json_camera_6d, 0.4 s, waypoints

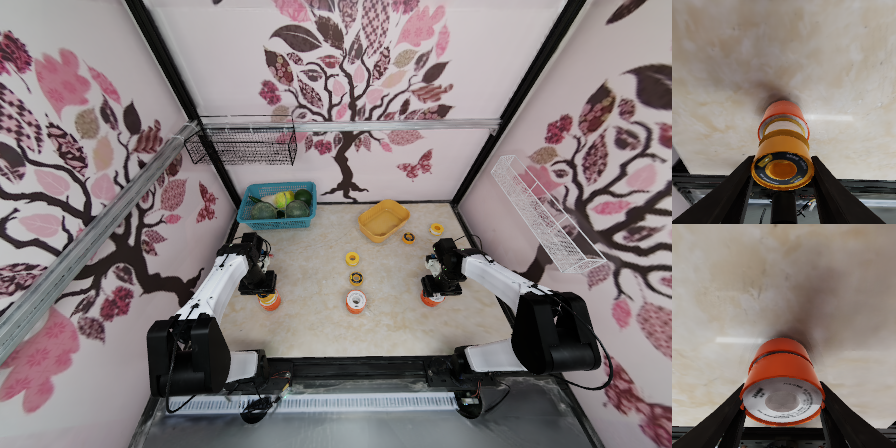R 360 254 760, 1 65 76, 100 -6 3, 68. L -247 233 718, 1 65 76, 100 -5 2, 55. Camera 797, -1 -64 -77
{"right": {"position": [0.360, 0.254, 0.760], "rotation": [-0.063, -0.756, 0.652, 0.998, -0.057, 0.030], "gripper": 0.068}, "left": {"position": [-0.247, 0.233, 0.718], "rotation": [-0.048, -0.762, 0.645, 0.999, -0.045, 0.020], "gripper": 0.055}}

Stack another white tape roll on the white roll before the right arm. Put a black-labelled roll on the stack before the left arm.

{"right": {"position": [0.359, 0.255, 0.762], "rotation": [-0.063, -0.756, 0.651, 0.998, -0.056, 0.032], "gripper": 0.088}, "left": {"position": [-0.246, 0.238, 0.722], "rotation": [-0.057, -0.760, 0.647, 0.998, -0.053, 0.026], "gripper": 0.088}}
